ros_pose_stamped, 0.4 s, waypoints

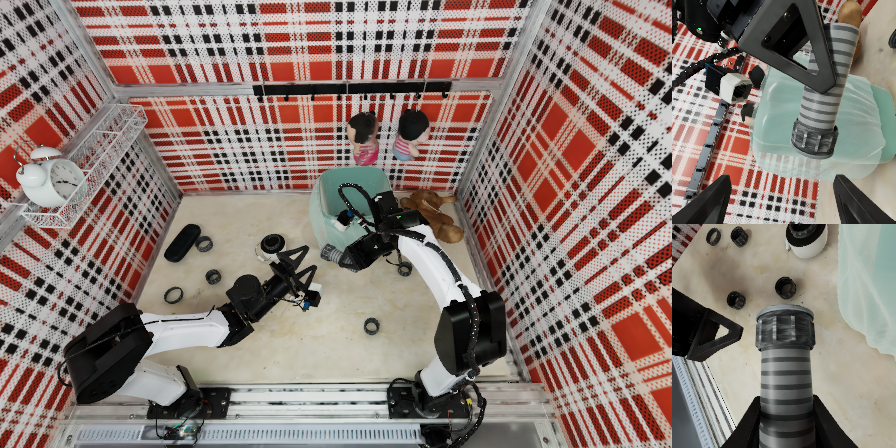R 304 -104 199, 8 65 -76, 73 -56 -39, 35. L 296 -3 219, 73 -68 2, -15 -19 -97, 72. Camera -129 -86 890, 63 1 -78, 0 -100 -2
right_pose: {position: {x: 0.3043, y: -0.1044, z: 0.1994}, orientation: {x: -0.865, y: -0.362, z: -0.175, w: 0.301}}
right_gripper: {position: 0.0354}
left_pose: {position: {x: 0.2955, y: -0.0030, z: 0.2190}, orientation: {x: -0.355, y: 0.603, z: -0.684, w: 0.206}}
left_gripper: {position: 0.0721}

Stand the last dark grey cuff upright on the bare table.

right_pose: {position: {x: 0.3038, y: -0.0879, z: 0.2292}, orientation: {x: -0.900, y: -0.262, z: -0.123, w: 0.326}}
right_gripper: {position: 0.0000}
left_pose: {position: {x: 0.2955, y: -0.0029, z: 0.2192}, orientation: {x: -0.354, y: 0.603, z: -0.685, w: 0.206}}
left_gripper: {position: 0.0718}
